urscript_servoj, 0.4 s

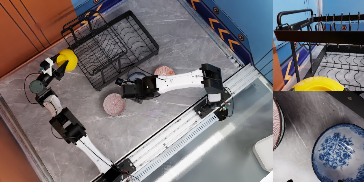R joints 56 105 85 -57 18 24, 262 -5 128, 39 1 -92, 47 -86 19, 42. L joints 5 148 107 64 79 -19, 579 190 192, 27 -96 7, -96 -27 -6, 50. Camera -53 215 1426, 23 -17 -96, -60 -80 0
servoj([0.9859, 1.8283, 1.4861, -0.9920, 0.3198, 0.4119]) # right
rq_move(141) # right
servoj([0.0914, 2.5912, 1.8695, 1.1088, 1.3773, -0.3257]) # left
rq_move(119) # left

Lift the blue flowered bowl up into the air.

servoj([1.0114, 1.9458, 1.6038, -1.1087, 0.3462, 0.4350]) # right
rq_move(140) # right
servoj([0.0845, 2.6086, 1.8903, 1.0309, 1.3252, -0.3095]) # left
rq_move(180) # left
